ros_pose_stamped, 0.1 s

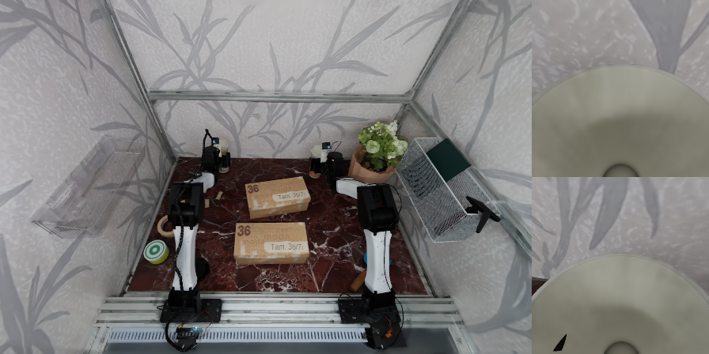R 639 -212 121, 93 14 -33, 15 -99 1, 77. L 672 283 116, 94 -3 -33, -3 -100 0, 77. Camera -139 61 879, 65 -1 -76, 0 -100 1
right_pose: {position: {x: 0.6386, y: -0.2117, z: 0.1210}, orientation: {x: -0.812, y: -0.065, z: -0.579, w: 0.041}}
right_gripper: {position: 0.0774}
left_pose: {position: {x: 0.6720, y: 0.2830, z: 0.1158}, orientation: {x: 0.816, y: -0.014, z: 0.579, w: 0.008}}
left_gripper: {position: 0.0767}

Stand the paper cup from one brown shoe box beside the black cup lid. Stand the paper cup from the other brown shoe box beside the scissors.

right_pose: {position: {x: 0.6386, y: -0.2118, z: 0.1210}, orientation: {x: -0.812, y: -0.064, z: -0.579, w: 0.041}}
right_gripper: {position: 0.0751}
left_pose: {position: {x: 0.6710, y: 0.2809, z: 0.1158}, orientation: {x: 0.817, y: -0.017, z: 0.576, w: 0.012}}
left_gripper: {position: 0.0755}
